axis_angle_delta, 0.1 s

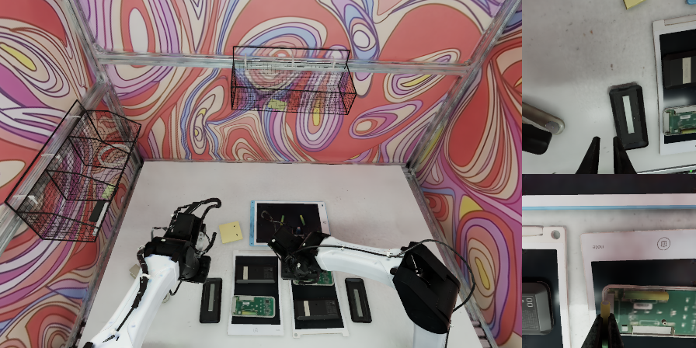R 269 -28 37, 24 0 -97, -4 -100 -1, 7. L 240 262 117, 23 -5 -97, -18 -98 0, 11. Camera -87 114 894, 66 -4 -75, -3 -100 3

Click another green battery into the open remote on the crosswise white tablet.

right position: 0.1 -0.3 0.0; rotation: 0.17 -0.88 -0.45 1.2; gripper: 0.0
left position: 0.0 0.0 0.0; gripper: 1.1
